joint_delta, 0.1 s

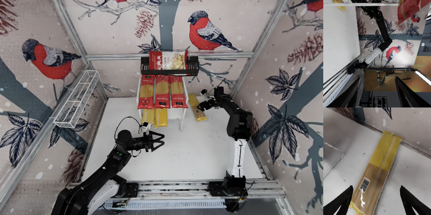R joints -3 135 112 -36 -24 -29, 574 -266 81, 48 39 -78, 55 -83 -8, 94. L joints -25 52 23 29 57 -90, 185 63 272, 15 -99 -1, 1 -1 100, 70. Camera -118 58 900, 64 0 -77, -1 -100 -1

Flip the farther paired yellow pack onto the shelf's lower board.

R542455420593619644501 L500500500500500500501
